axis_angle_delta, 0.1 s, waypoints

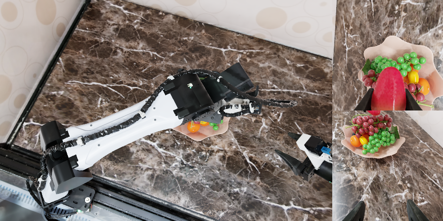R 340 -280 151, 39 75 -53, 92 -37 14, 58. L 384 -56 184, 40 -27 -88, -91 -18 -36, 38. Camera 156 14 748, 27 9 -96, 33 -94 0

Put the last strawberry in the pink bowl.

right position: 0.0 0.0 0.0; rotation: 0.94 0.14 0.30 0.3; gripper: 5.7
left position: 2.3 -3.5 -3.8; rotation: -0.04 -0.68 0.73 11.0; gripper: 3.4
